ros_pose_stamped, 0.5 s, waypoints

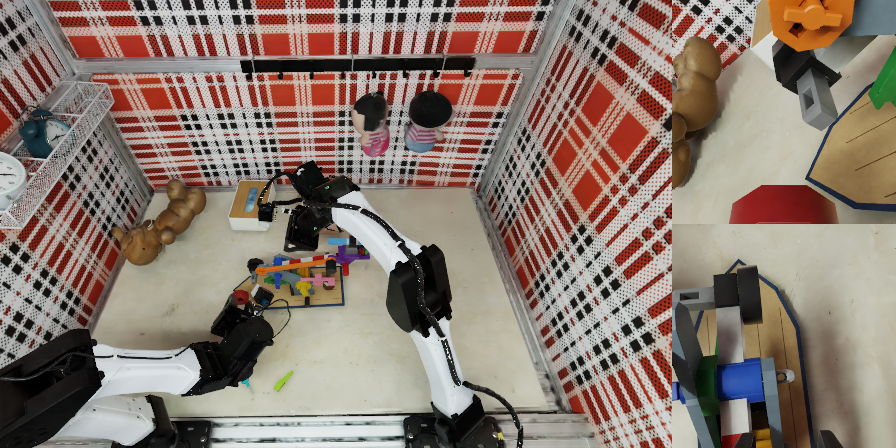R 391 48 180, 8 56 -83, 100 -7 5, 29. L 269 166 109, 93 20 -31, -6 -75 -66, 40. Camera -133 -64 879, 64 0 -77, -1 -100 -1
right_pose: {position: {x: 0.3909, y: 0.0475, z: 0.1795}, orientation: {x: -0.694, y: -0.658, z: -0.231, w: 0.181}}
right_gripper: {position: 0.0285}
left_pose: {position: {x: 0.2688, y: 0.1664, z: 0.1092}, orientation: {x: -0.778, y: 0.222, z: -0.517, w: 0.279}}
left_gripper: {position: 0.0398}

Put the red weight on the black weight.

right_pose: {position: {x: 0.3909, y: 0.0476, z: 0.1795}, orientation: {x: -0.694, y: -0.658, z: -0.229, w: 0.178}}
right_gripper: {position: 0.0288}
left_pose: {position: {x: 0.2699, y: 0.1642, z: 0.1138}, orientation: {x: -0.777, y: 0.213, z: -0.525, w: 0.275}}
left_gripper: {position: 0.0000}
